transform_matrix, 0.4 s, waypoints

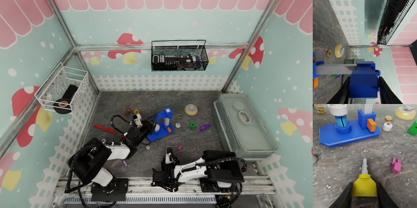R 157 -35 33, 85 0 -53, 4 -100 7, 37. L 326 48 196, 79 -62 4, -3 2 100, 43. Camera -115 47 883, 63 -1 -78, -1 -100 0
right matrix: 0.525 0.039 0.850 0.157 0.077 -0.997 -0.002 -0.035 0.848 0.066 -0.526 0.033; gripper: 0.037
left matrix: 0.616 -0.035 0.787 0.326 0.788 0.023 -0.616 0.048 0.003 0.999 0.041 0.196; gripper: 0.043

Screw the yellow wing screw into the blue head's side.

right matrix: 0.434 0.454 0.778 0.216 0.244 -0.891 0.383 -0.084 0.867 0.023 -0.497 0.192; gripper: 0.025
left matrix: 0.616 -0.033 0.787 0.326 0.788 0.022 -0.616 0.048 0.003 0.999 0.039 0.196; gripper: 0.027
